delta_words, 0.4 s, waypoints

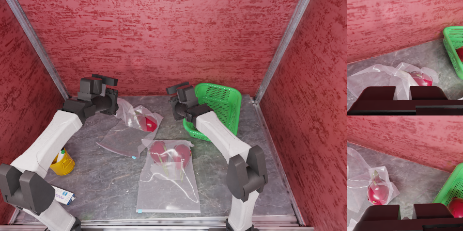R 17 694 585, -35 60 72, 90 0 44, 0. L -239 637 564, 27 59 76, 95 -1 -32, 0. Camera 886, 1 77 64, 100 -1 0

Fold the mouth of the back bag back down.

R right 0 L left 9 down 52 near 32 cw 1 tipleft 1
